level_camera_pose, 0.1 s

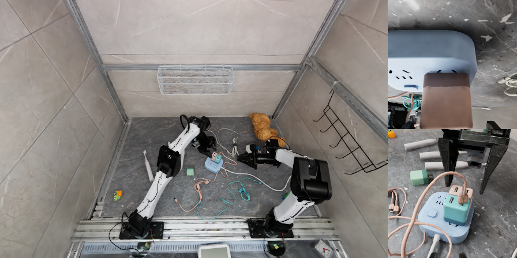R 258 764 443, -94 28 19, 20 2 98, 17. L 116 799 500, 53 80 -29, 50 -2 87, 57. Camera 886, 0 76 65, 100 -1 0
R564691361406528519520502598017 L529700375553580471550498587057

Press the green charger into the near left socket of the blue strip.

R556692380409535524526500597017 L522695376553581474551493586058
